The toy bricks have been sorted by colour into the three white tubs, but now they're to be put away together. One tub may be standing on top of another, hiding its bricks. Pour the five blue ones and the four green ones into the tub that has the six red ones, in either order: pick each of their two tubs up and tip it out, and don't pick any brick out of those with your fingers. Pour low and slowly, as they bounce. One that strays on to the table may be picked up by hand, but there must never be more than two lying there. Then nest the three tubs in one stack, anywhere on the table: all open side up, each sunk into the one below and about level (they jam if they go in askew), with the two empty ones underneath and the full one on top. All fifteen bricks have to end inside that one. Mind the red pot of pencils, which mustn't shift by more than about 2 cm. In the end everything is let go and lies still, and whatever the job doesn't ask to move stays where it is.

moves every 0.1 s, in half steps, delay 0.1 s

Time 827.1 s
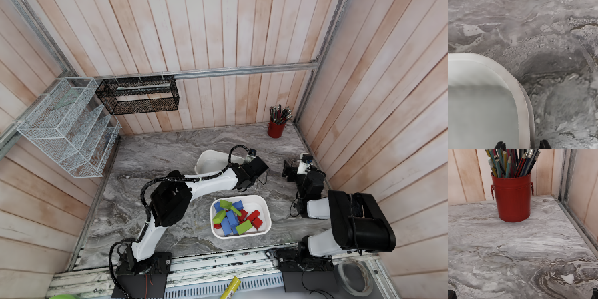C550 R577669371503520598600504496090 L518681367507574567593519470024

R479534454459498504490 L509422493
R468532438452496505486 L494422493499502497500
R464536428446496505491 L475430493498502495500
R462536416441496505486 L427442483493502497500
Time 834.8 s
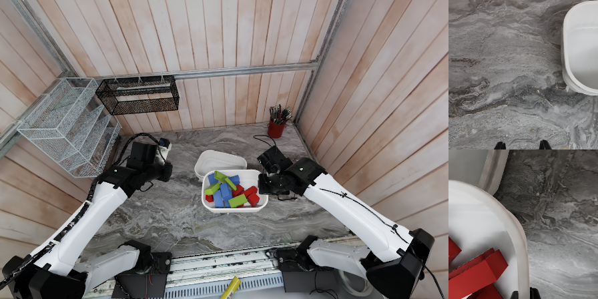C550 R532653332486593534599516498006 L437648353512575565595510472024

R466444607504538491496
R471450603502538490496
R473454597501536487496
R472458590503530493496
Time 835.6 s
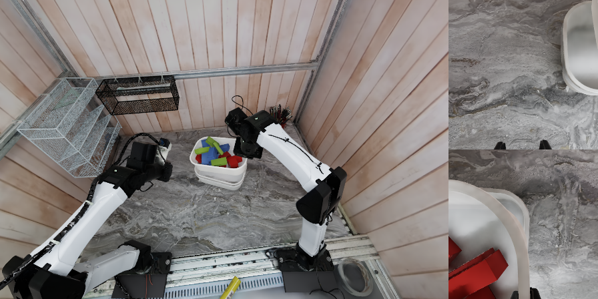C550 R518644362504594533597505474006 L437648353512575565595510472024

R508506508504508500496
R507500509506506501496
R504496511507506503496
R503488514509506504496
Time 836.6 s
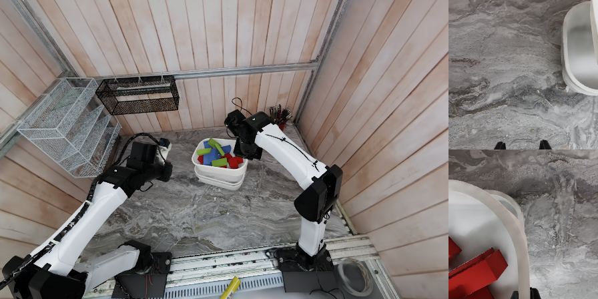C550 R519647363507595532596503471006 L437648353512575565595510472024

R499492502
R500492500
R500492500
R501494498
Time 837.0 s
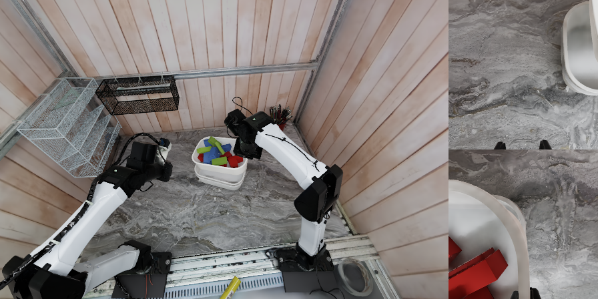C550 R519647363507594533596504471006 L437648353512575565595510472024

R501492498
R501494498
R501494498
R501496498
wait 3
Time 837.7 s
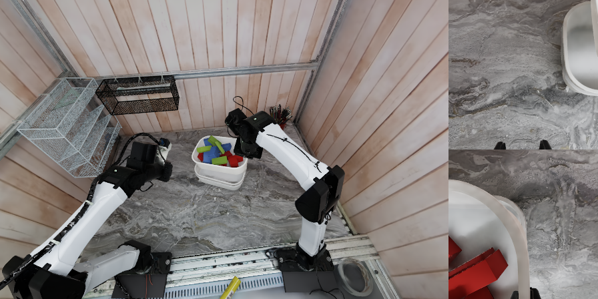C550 R519646363506594534595504471006 L437648353512575565595510472024

hold
R494514508503500503496
R490528518504500506496
R491544516504500506496
R494552515504500506496
R492548508
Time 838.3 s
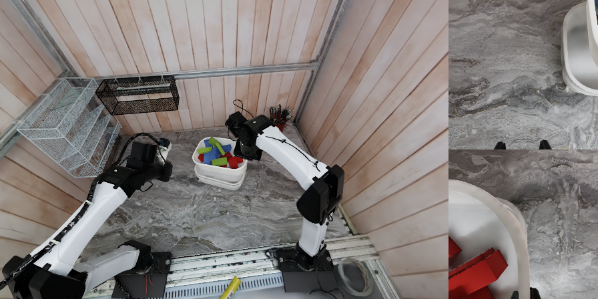C550 R520651364506594534595505470006 L437648353512575565595510472024

R492540508502498505496
R490532509502498505496
R491532507
R484534506
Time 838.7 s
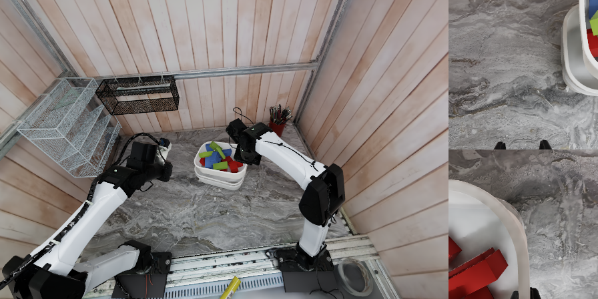C550 R520657364506594534595505470006 L437648353512575565595510472025

R477532507
R468528512505498509496
R468534514503498512496
R474542510503498514496
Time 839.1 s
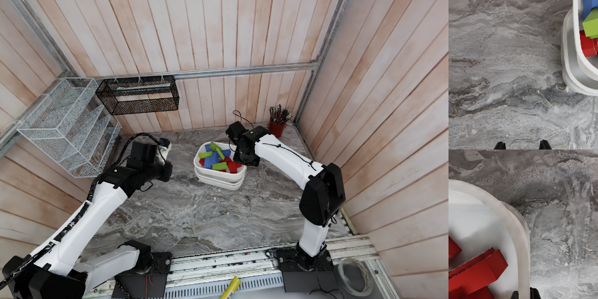C550 R519661366504593536595507470006 L437648353512575565595510472025

R481544505503498514496
R489544500500498515496
R493542497500496515496
R493534501504498517496
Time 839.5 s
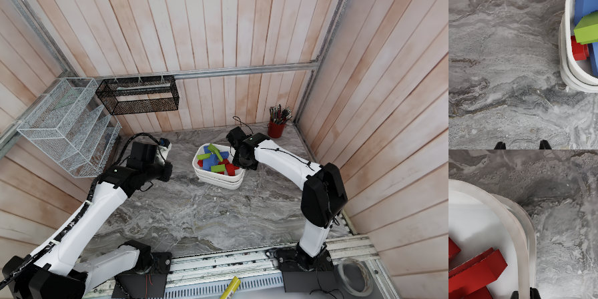C550 R517668365500593537595512470006 L437648353512575565595510472025

R494528504505498518496
R495526502503498512496
R494526499499496508496
R491518500498496506496
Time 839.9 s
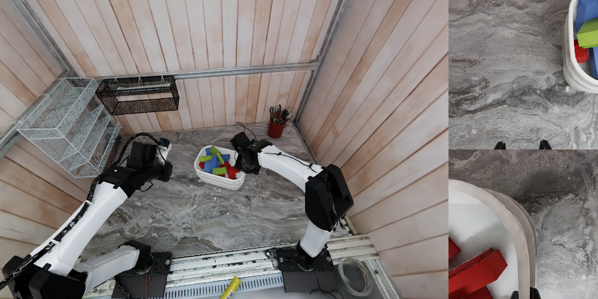C550 R519673365496592538594516469006 L437648353512575565595510472025

R492512499498496504496
R492512499497496503496
R492512499497496503496
R492510499497496503496
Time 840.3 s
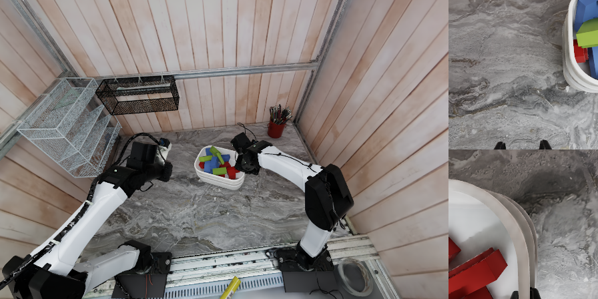C550 R519674365496592538594517470006 L437648353512575565595510472025

R492510499497496503496
R492510499
R494510499
R494510498
R496508498
R496508498
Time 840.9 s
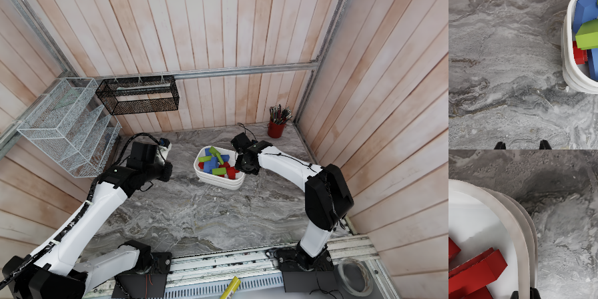C550 R518674365494592538594518471006 L437648353512575565595510472025

R498506499
R498506499
R498506499
R500506500
R501506498
R501504498
R501504498
R501504498
R503504499
R503504497
R503502499
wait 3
R502502496498500499521
R502502496498500499521
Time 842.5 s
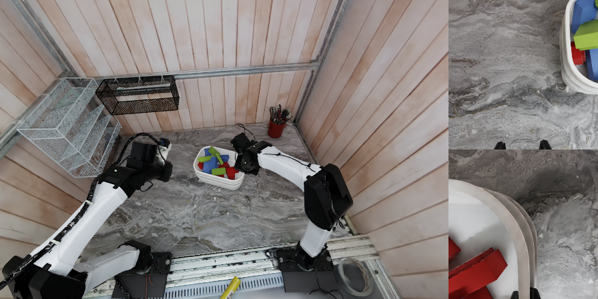C550 R517675365494592538594518471008 L437648353512575565595510472025

R502502496498500499516
R504496500
R504494500
R504494500
R504494500
R504494500
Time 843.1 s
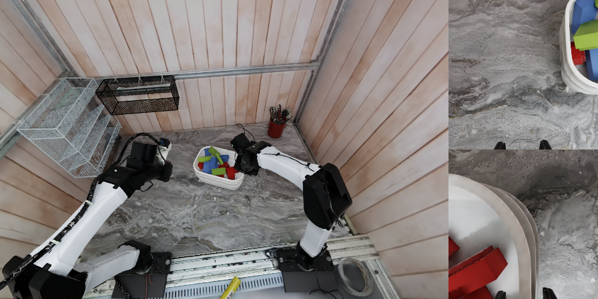C550 R517676365493593536594518471025 L437648353512575565595510472025

R506496496
R508498492499500497500
R514480489495500496500
R521460481493500495500
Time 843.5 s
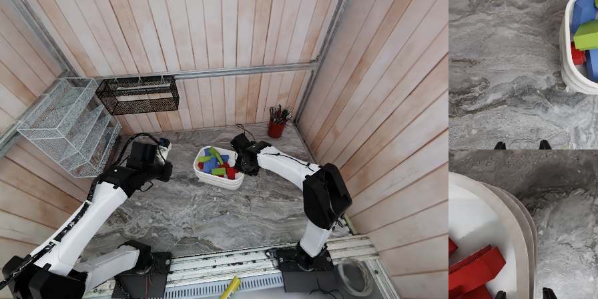C550 R517676364493593536594518471025 L437648353512575565595510472025

R522434484
R523416486
R535410469503498499500
R547414453504498502500
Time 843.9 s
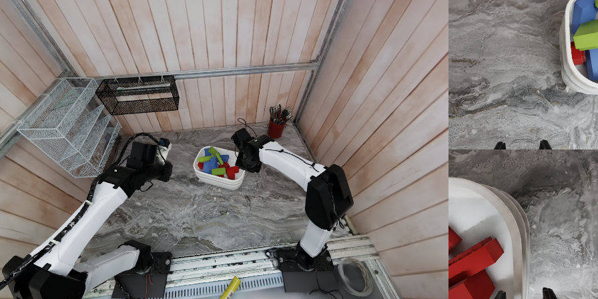C550 R519667364495594534594516470025 L437648353512575565595510472025

R554432441504498502512
R555454439502498501512
R543482451498498499530
R531498463497498497524
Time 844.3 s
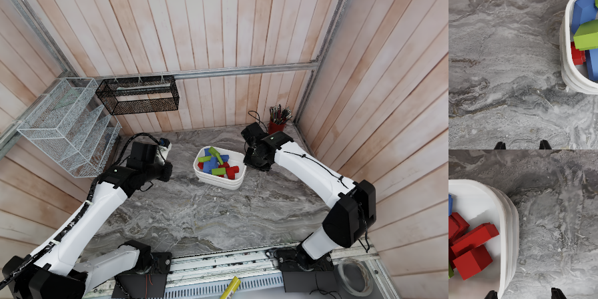C550 R525655358493592539593520470037 L437648353512575565595510472025

R517506477496498498512
R510508482
R507504488
R507504488
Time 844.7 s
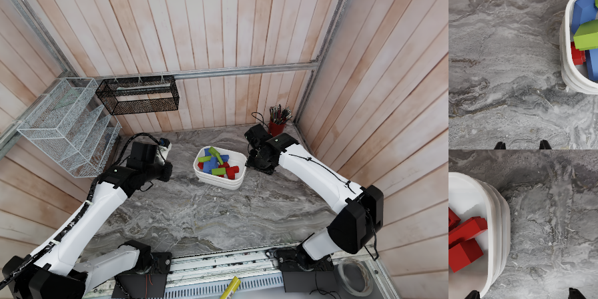C550 R528654355494592538593519470060 L437648353512575565595510472025

R507504490
R506502492
R502498496
hold
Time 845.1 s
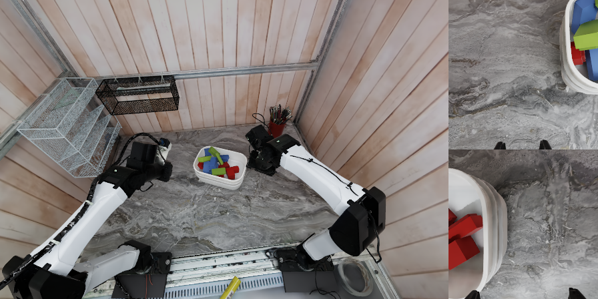C550 R529655354494593537594518470060 L437648353512575565595510472025

hold
hold
hold
hold
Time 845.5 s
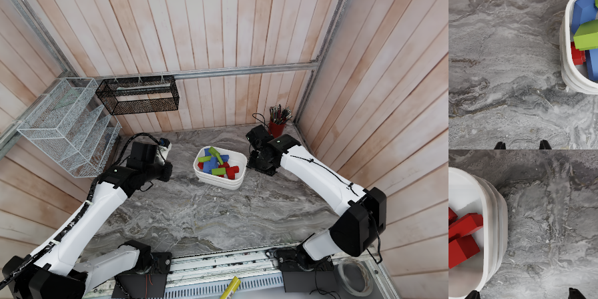C550 R529655354493593537594519471060 L437648353512575565595510472025

hold
hold
hold
hold
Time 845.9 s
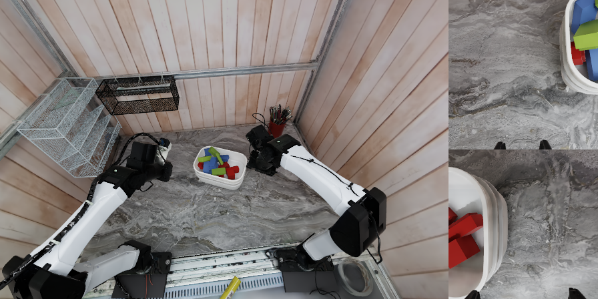C550 R529655354493593537594519471060 L437648353512575565595510472025

hold
hold
hold
hold
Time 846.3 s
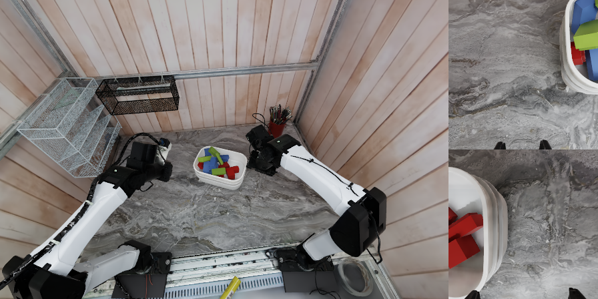C550 R529655354493593537594519471060 L437648353512575565595510472025

done
